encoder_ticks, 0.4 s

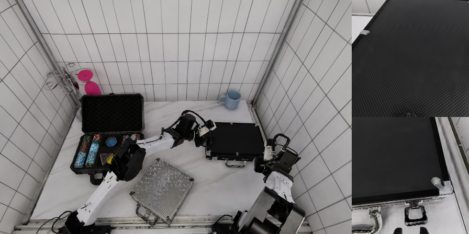R joints -40 71 31 -9 -22 -21, 277 -455 94, 69 -11 -71, -18 -98 -2, 16. L joints -46 153 123 0 31 18, 423 -246 76, 16 -89 -42, -99 -16 -4, 0. Camera -126 -59 881, 65 -1 -76, -1 -100 -1
1596,2852,2403,1945,1802,1810,16,1529,3784,3445,2054,2396,2255,0

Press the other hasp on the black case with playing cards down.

1589,2857,2414,1961,1782,1798,17,1529,3797,3439,2015,2392,2261,0
